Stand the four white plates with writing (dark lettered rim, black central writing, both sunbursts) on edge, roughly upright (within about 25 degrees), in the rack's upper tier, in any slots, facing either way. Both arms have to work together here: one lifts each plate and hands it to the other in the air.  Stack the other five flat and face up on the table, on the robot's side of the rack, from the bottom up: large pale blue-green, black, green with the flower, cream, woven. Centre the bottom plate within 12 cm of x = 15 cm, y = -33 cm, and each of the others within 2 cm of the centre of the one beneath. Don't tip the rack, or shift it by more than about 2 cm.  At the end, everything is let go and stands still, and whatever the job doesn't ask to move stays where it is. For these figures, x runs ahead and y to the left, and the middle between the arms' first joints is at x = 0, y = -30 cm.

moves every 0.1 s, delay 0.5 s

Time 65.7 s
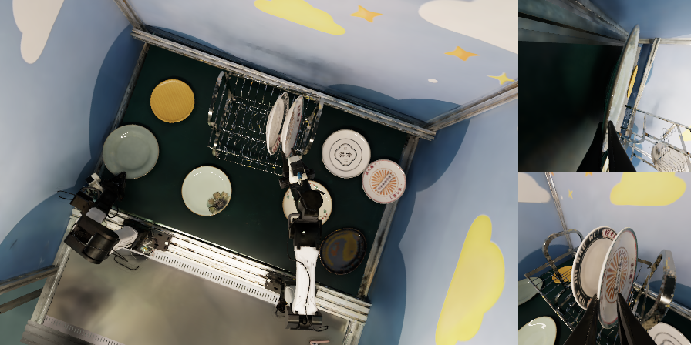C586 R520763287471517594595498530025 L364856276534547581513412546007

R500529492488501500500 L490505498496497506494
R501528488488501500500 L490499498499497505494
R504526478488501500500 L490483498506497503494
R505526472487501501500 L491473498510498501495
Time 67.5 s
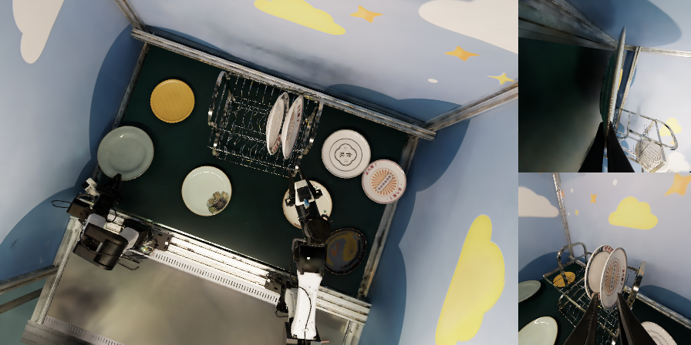C586 R524751273472510596596494528025 L362847274531536588501407537005

R499546497483499502500 L498470506516505507496
R499546498483499502500 L498471506516505507496
R500546498483500502500 L497471506516505507496
R500546498483500502500 L497471506516506507496
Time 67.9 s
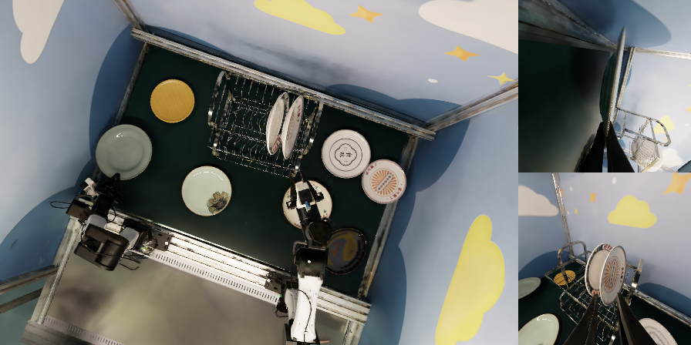C586 R524750271473510596596494528025 L362844275531532590499406533005

R500546498483500502500 L497471506516506507496
R500546498483500503500 L497471506515506507496
R500546498482500503500 L497471506515506508496
R500546498482500503500 L497472506515506508496
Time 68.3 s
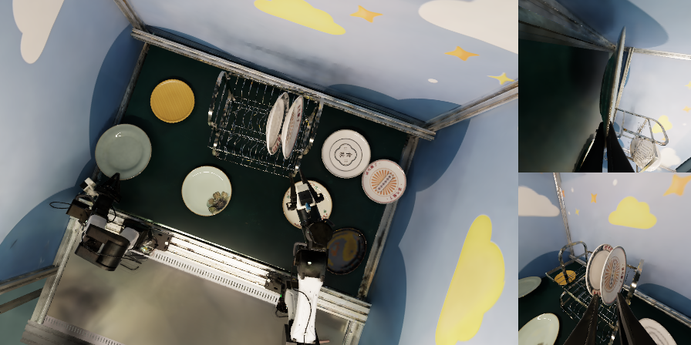C586 R524750271472510596596494528025 L362844275530531590499406533005

R500546498483500503500 L496471506515506508496
R500545498483500503500 L496471507515505508496
R499545498483500503500 L496471507515505508496
R499545498483500503500 L495471507516505508496
